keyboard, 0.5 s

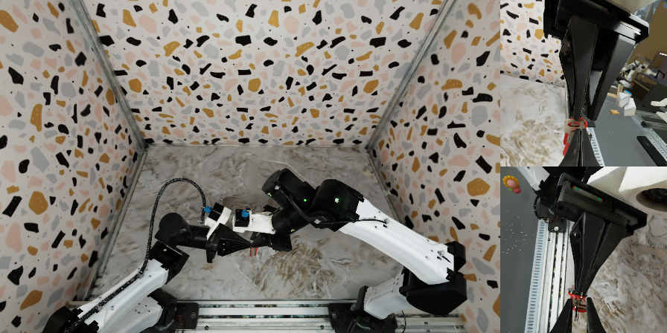R 23 579 243, -59 80 -7, -6 4 100, 14. L -3 601 243, 98 -6 -17, -18 -35 -92, 2. Camera 875, 1 76 64, 100 -2 0

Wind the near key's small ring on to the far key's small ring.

L> x2
